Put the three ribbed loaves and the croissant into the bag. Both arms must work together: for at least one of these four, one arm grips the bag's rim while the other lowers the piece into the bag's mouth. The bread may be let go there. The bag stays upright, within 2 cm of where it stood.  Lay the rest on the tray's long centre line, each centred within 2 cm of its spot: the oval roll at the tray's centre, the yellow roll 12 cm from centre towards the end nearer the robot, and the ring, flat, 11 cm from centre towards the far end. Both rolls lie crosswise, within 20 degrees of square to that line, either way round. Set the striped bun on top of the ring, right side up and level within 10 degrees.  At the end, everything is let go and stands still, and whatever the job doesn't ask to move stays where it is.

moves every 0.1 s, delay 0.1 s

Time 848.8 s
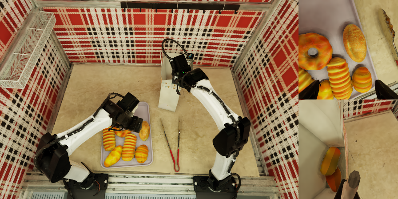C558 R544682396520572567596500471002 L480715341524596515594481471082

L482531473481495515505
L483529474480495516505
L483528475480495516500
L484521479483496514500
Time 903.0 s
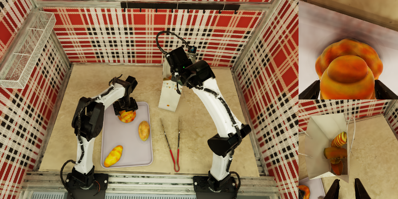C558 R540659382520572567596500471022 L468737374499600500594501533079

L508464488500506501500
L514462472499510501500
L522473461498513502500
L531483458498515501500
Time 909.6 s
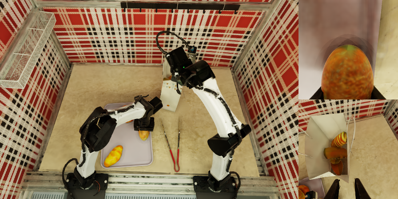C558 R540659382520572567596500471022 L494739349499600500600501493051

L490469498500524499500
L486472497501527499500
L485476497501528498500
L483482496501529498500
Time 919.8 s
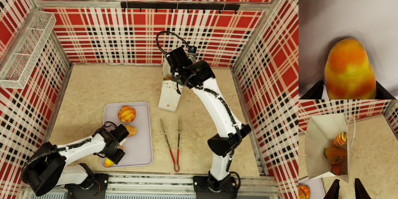C558 R540659382520572567596500471022 L455744313500600499583499445065

L500500501501501500490
L500499500500500500490
L500499500500500500490
L500499500500500500490
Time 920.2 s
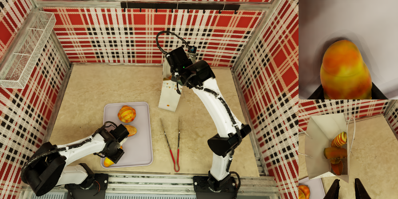C558 R540659382520572567596500471022 L455744313500600499583499444051

L500499500500500500490
L500499500500500500490
L500499500500500500495
L500499500500500500495
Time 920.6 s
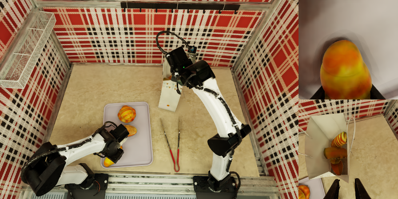C558 R540659382520572567596500471022 L455744313500600499583499444050

L500499500500500500495
L500499500500500500505
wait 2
L500487501500503500500
L501475501500507500500
L506471503501514500500
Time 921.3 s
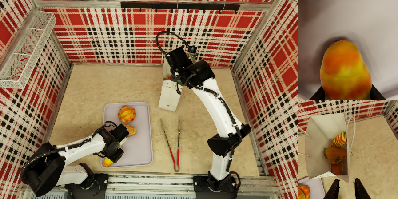C558 R540659382520572567596500471022 L455741314500600499582499442050

L509474502500519500500
L510485500499524502500
L513492499498526502500
L515497501498527502500
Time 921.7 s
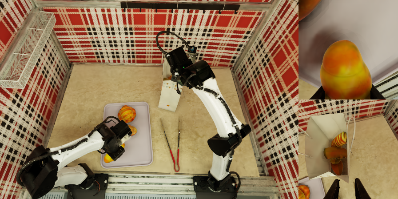C558 R540659382520572567596500471022 L459734315501600500569499427050

L517499503499527501500
L519499504500527500500
L521500505501528500500
L522501507501527500500
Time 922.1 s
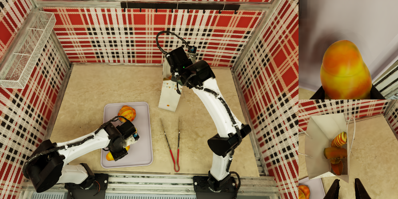C558 R540659382520572567596500471022 L464734315499600498547498412050

L523503508501527499500
L520505508501524499500
L518508507502523498500
L514511506502519498500
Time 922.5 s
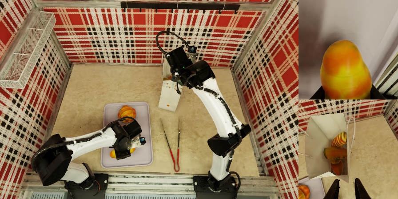C558 R540659382520572567596500471022 L468736316498600497525497403050

L511513506502516498500
L508514505502512499500
L505511503501509499500
L504511501501506500500
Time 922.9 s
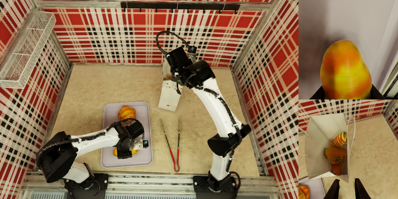C558 R540659382520572567596500471022 L471738317500600498512498401050

L503511501501504500500
L502514501501503500500
L501514501501503501500
L502512501
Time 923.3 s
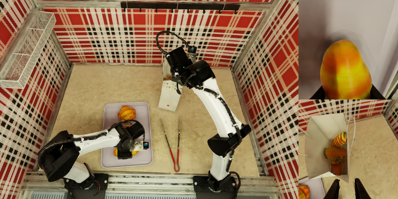C558 R540659382520572567596500471022 L471740317500600498509498400050

L502509502
L502507501
L501506501
L500505500
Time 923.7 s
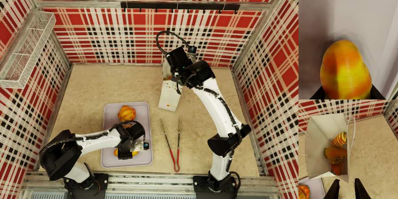C558 R540659382520572567596500471022 L472742317500600498508498400050

L500505500
L500505500
L500505500
L500503500
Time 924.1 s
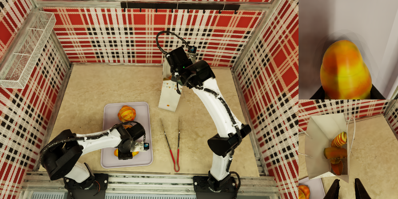C558 R540659382520572567596500471022 L472743317499600498508498400050

hold
hold
hold
hold
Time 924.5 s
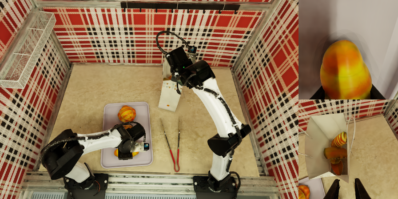C558 R540659382520572567596500471022 L472743317500600499507499400050

hold
L500500500499500500525
L500500500499500500525
L500500500499500500516
hold
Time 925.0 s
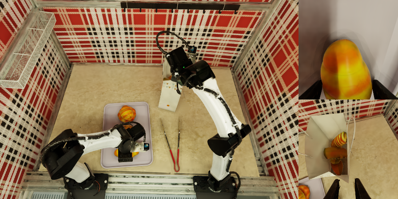C558 R540659382520572567596500471022 L472743317499600499507499400074

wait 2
L500486500
L500472500
L496455497
L491444493
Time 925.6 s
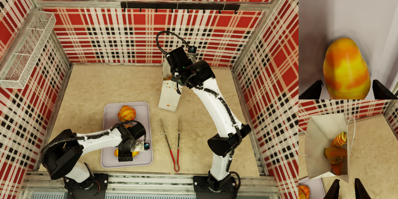C558 R540659382520572567596500471022 L472740317499600498507499400075

L481446485
L474452479
L471463477497500503500
L472468478497500503500
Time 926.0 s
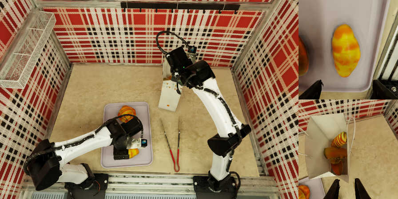C558 R540659382520572567596500471022 L468722314501600500507500400075

L481478485498500502500
L489487490
L495494495
L498496497
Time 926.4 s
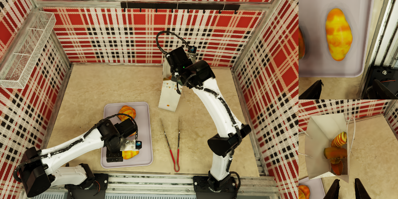C558 R540659382520572567596500471022 L463718311499600499507499400075

L499496499
L500496499
L501496500
L501496500
L501497500
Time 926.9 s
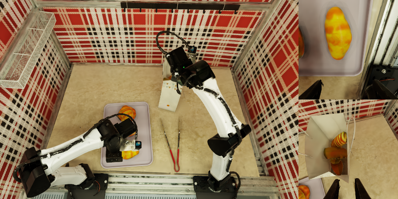C558 R540659382520572567596500471022 L463717311500600499507499400075

hold
hold
hold
hold
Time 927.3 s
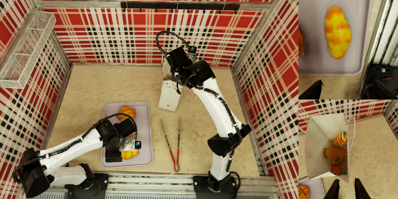C558 R540659382520572567596500471022 L463717311499600499507499400075

hold
hold
hold
hold
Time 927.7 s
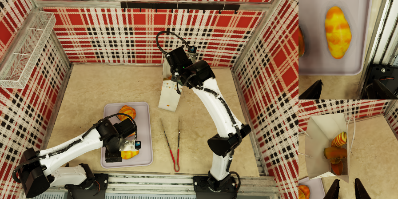C558 R540659382520572567596500471022 L463717311499600499507499400075

hold
hold
hold
hold
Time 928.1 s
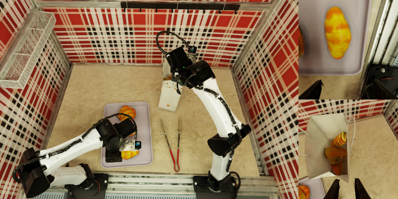C558 R540659382520572567596500471022 L463717311500600499507499400075

hold
hold
hold
hold
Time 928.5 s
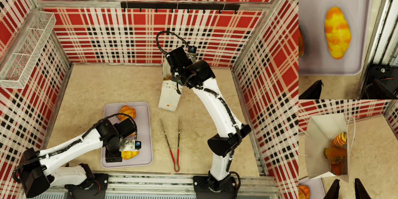C558 R540659382520572567596500471022 L463717311500600499507499400075

done
